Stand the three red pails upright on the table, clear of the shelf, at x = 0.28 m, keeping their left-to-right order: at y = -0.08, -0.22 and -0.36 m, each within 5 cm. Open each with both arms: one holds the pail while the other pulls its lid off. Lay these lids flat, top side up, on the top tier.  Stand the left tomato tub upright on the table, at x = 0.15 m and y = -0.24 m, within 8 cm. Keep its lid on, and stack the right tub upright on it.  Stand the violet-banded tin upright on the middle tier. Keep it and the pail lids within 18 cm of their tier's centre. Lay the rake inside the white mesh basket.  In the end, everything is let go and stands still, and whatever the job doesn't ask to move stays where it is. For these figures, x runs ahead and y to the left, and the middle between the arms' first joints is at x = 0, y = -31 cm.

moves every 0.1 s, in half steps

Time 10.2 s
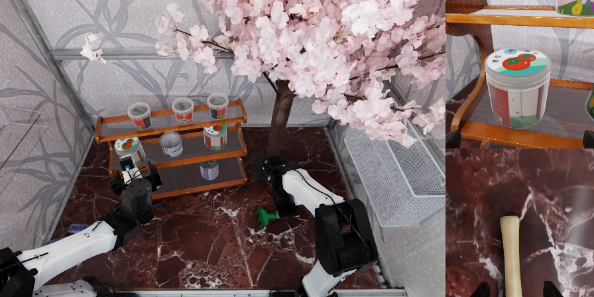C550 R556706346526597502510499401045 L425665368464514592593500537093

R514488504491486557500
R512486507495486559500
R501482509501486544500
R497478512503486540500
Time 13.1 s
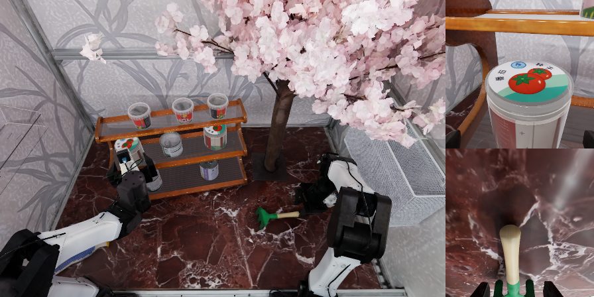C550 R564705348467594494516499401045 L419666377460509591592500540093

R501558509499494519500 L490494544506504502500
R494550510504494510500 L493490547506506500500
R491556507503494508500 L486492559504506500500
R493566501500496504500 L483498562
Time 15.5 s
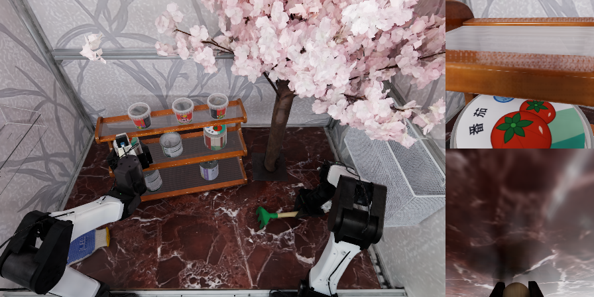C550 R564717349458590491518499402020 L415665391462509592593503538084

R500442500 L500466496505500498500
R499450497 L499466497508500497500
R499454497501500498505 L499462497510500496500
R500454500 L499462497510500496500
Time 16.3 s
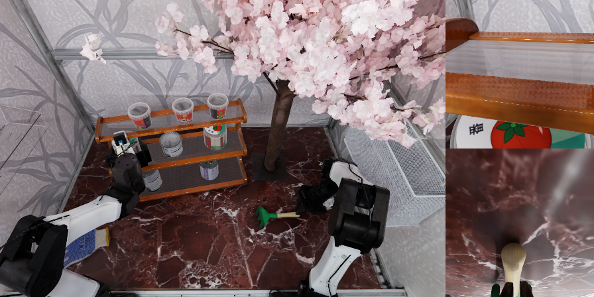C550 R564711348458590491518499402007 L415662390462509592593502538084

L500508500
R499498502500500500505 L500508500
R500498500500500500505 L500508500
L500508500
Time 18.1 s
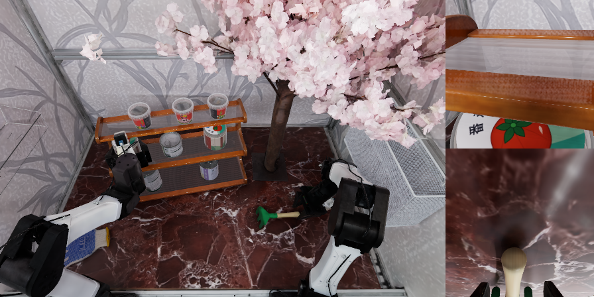C550 R564713348458590492518499402045 L415662390462509592593502538084

R501544503
R500544504
R501532507
R501522507
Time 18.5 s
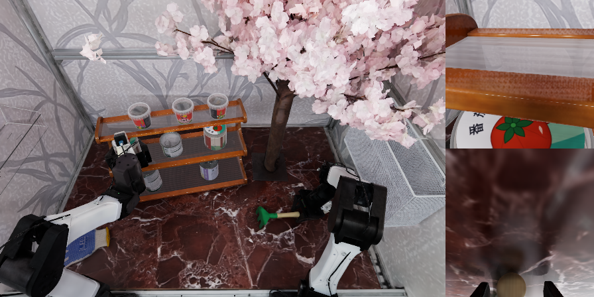C550 R564717348458591492517499402045 L415663390462509592593502538084

R501512507
R501510503
R499510502500504500495
R500510500500504500495
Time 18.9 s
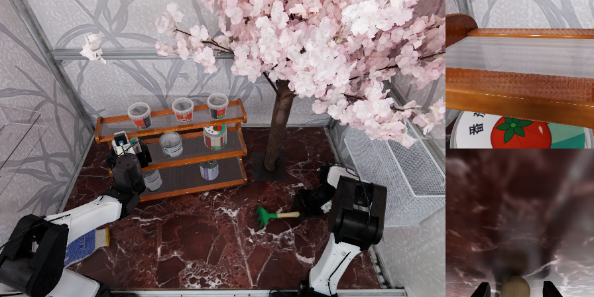C550 R564718349459591493517500401043 L415663390462509592593502538084

R500508500498504499490
R500506500498502499490
R500504500500502500490
R500500500500500500490
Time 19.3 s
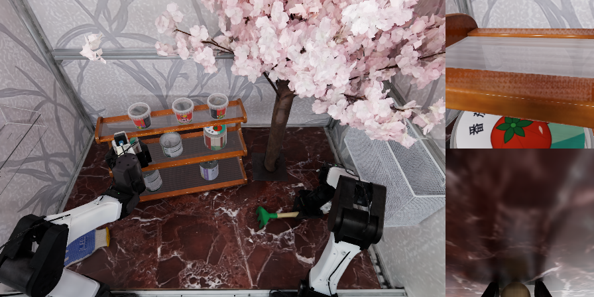C550 R564719349459591493516500401029 L415663390462509592593502538084

R498500499500500500490
R500500500500500500490
R500500500500500500490
R500500500500500500490
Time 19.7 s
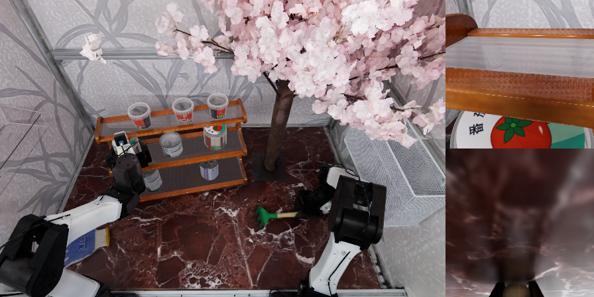C550 R564719349458591493515500401021 L415663390462509592593502538084

R501500498500500500495
R500500500500500500495
R500500500500500500495
R501500498500500500505
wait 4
R500480500 L498496499
R501464498 L498492499503500499500
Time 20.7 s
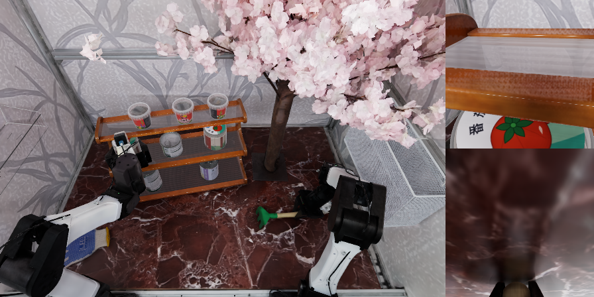C550 R564719349458591493515500401020 L415663390462509592593502538084

R501452498 L498490499505500498500
R500452500 L500490500
R500446504 L500490500
R501446503 L500490500
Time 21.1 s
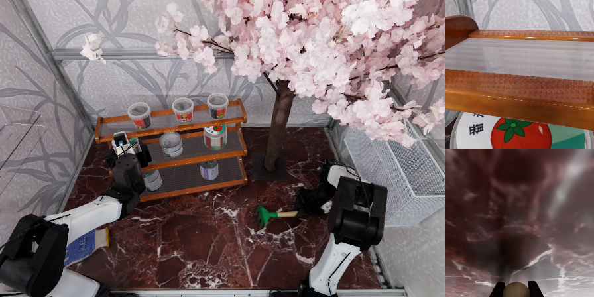C550 R564716348458590492515498401020 L415662390462508592593502538084

R501446503 L500492500
R501448503 L500492500
R501450503 L500494500
R501452503 L500494500
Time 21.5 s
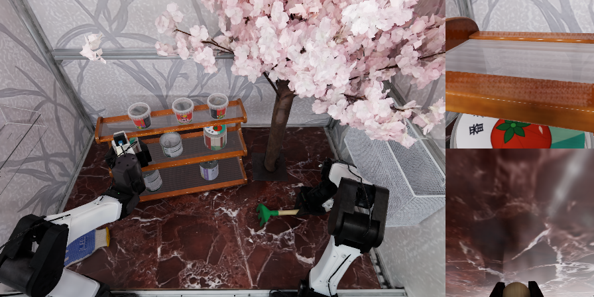C550 R564713348458590492515498401020 L415662390462508592593501538084

R501452503 L500496500
R501456503
R501462503
R501466503
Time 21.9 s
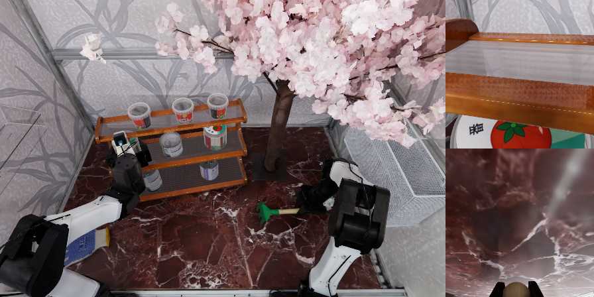C550 R564710348458590491515498401020 L415662390463508592593501537084

R501468503
R501468503
R501474503
R500484500
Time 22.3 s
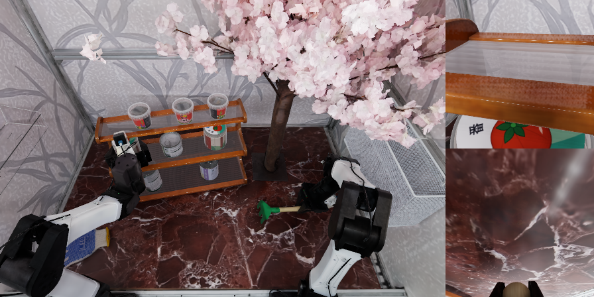C550 R564707349458591494515500401020 L415662390463508592593501537084

R500496500
hold
hold
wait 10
R498488499509486493500 L504498491
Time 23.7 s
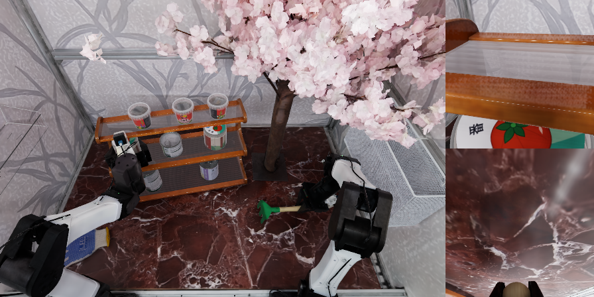C550 R564706349458591493515500401020 L415662390463508592593501537084

R494472498518474488500 L509498480
R491458496527462483500 L515498465500504500500
R491444496533458479500 L519496454500508500500
R492444492533456477500 L522496447498510499500
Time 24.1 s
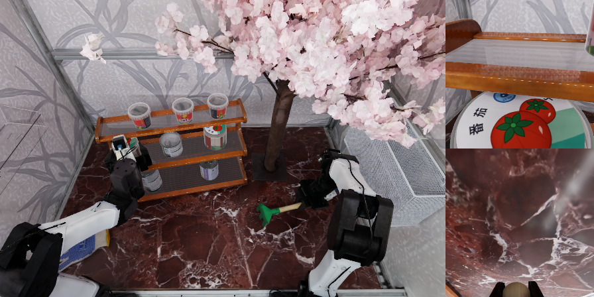C550 R563701349465594497528508404020 L416661386465507593594500535084

R496452490529454477500 L524500443497510501500
R497460488527454477500 L529506436495512502500
R497464486525454476500 L532514429494514504500
R497464486526454474500 L533516423492514503500
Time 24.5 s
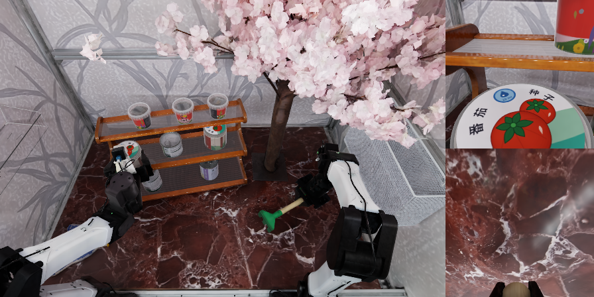C550 R562693349476597507552519417020 L422659374474505596597499526084

R499464487526454474500 L532516420492514503500
R502478490519466480500 L520516448492508503500
R503480493517468481500 L522526448491510505500
R502482494517470481500 L530538445491512507500
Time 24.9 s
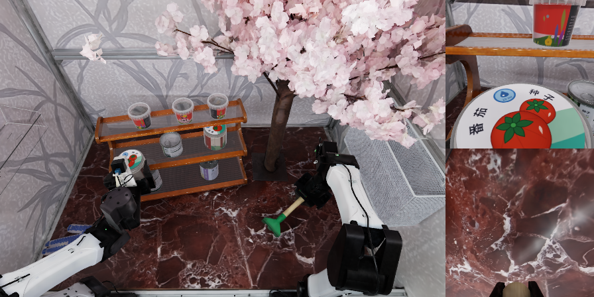C550 R562688348483598512565521427020 L427658365482504598598497518084

R500480494517470481500 L531542441488514508500
R500476494519470480500 L542540442491516507500
R503476497519472480500 L544544447491516505500
R503478497519470480500 L549556445491518507500
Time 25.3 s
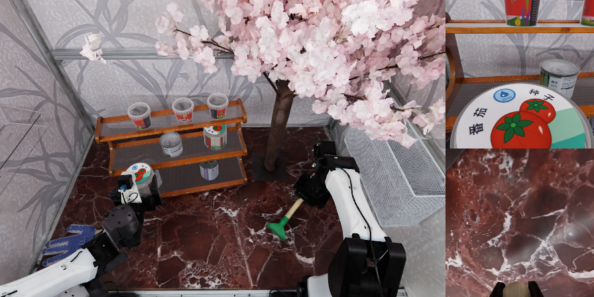C550 R561684347489598518578520440020 L436663354495507600600498505084

R504484502516476483500 L534548460491512507500
R504482502516476483500 L532542461493512506500
R503480503519476482500 L538540457494514504500
R502476505521474481500 L546548448494516504500
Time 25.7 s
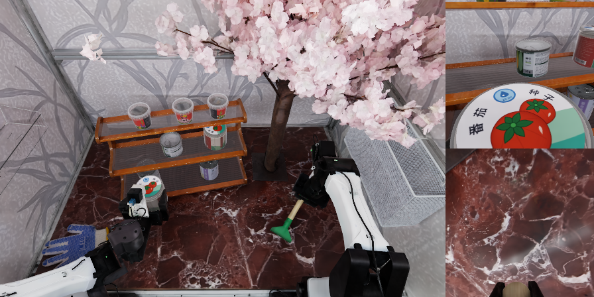C550 R561682346493597522585517450020 L443669347507510599600500493084

R504480506519478482500 L537538459497512503500
R505478509519478482500 L532536459497510501500
R505478509519476480500 L534538456497510501500
R502474510522474479500 L542546446497514501500
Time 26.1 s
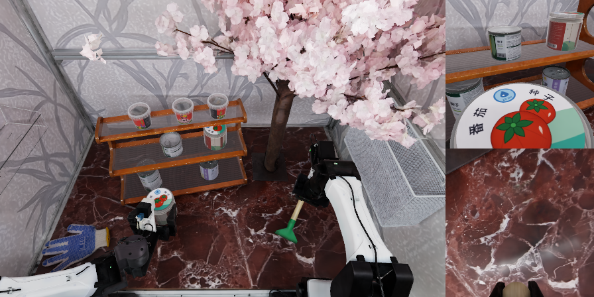C550 R561679346498596527591513461020 L451675339518511598598500482084

R502476510520478483500 L532536461497510501500
R504476510521478481500 L523536460499506502500
R506476511520478478500 L524534454500504500500
R504472510523474477500 L529546441499506502500
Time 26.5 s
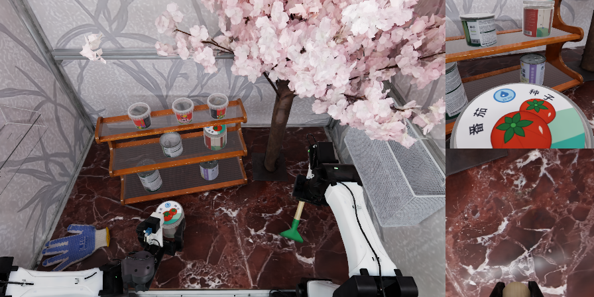C550 R561675346502594533596508472020 L458681330528512595596501472084

R503476512521480481500 L517536459
R506474511521480481500 L507534462500496500500
R505472513522478479500 L506536455501496498500
R505468513523476475500 L510548439
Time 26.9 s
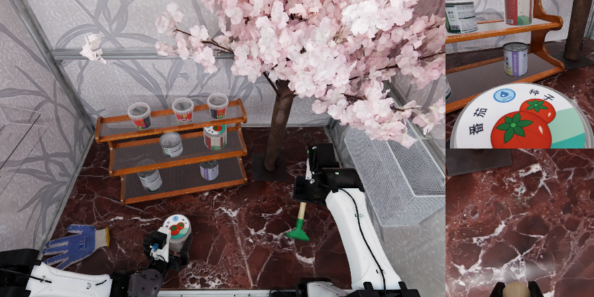C550 R561673345505592538598503480020 L463685323532513594595500468084

R505464513525474471500 L508554434502496501500
R505462513526472470500 L501554440502492501500
R506464516525474471500 L498544447503490499500
R508458516527472468500 L496546464504488500500
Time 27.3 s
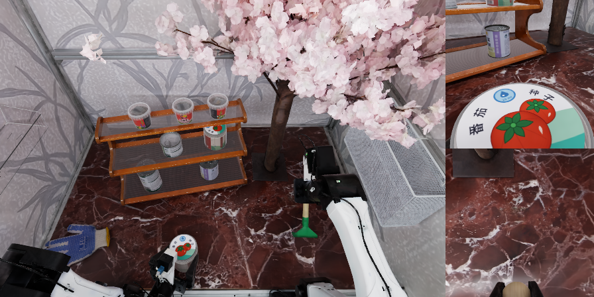C550 R561668345510588546599492494020 L468694311538515591593498462084

R508452516531470463500 L485554479507488503500
R508444516532468459500 L474556495510488508500
R508440516534468456500 L472544504512488507500
R509436519534468456500 L480524507512490503500
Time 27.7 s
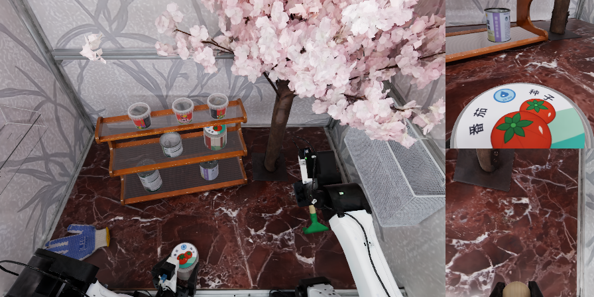C550 R561661345516580558596474510020 L468703308535517592594497465084

R509436519533470453500 L482516506514492504500
R512434518534472451500 L485512505510494506500
R509430519534474451500 L485512505509496510500
R512428518534476449500 L484512502507498514500
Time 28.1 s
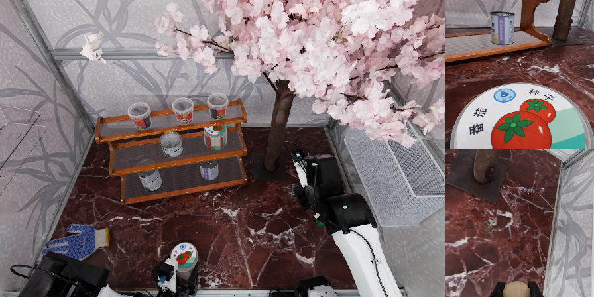C550 R562655344521570568587455520020 L468704308533514593594493467084

R512424518536478450500 L486512503508498516500
R512422518536480450500 L486512503508498516500
R513418516537482448500 L486512503508500516500
R513412516537484448500 L486510503506500516500
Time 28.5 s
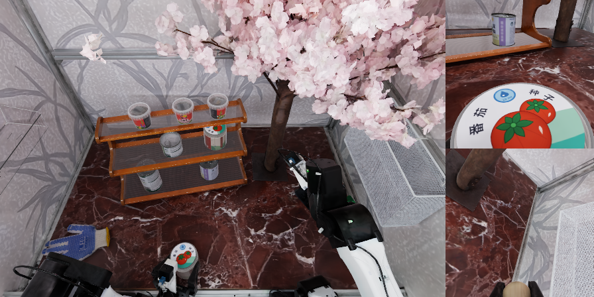C550 R562645345526555579568431525020 L468704308533512594595493468084

R511410515535486448500 L486510503505500515500
R512406514537488448500 L488510503503500514500
R512404512538490446500 L490508502502500512500
R513400510538494446500 L496508500501502509500
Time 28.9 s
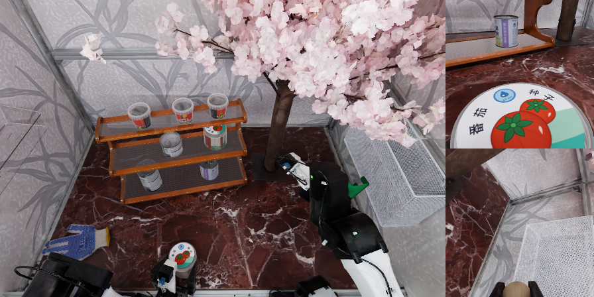C550 R563637345529541586549416524020 L466704308531511594595497469084

R514394508538498446500 L498508499500502506500
R512394507536500450500 L500506500
R513402505534502456500 L500506500
R512412503531504463500 L500506500
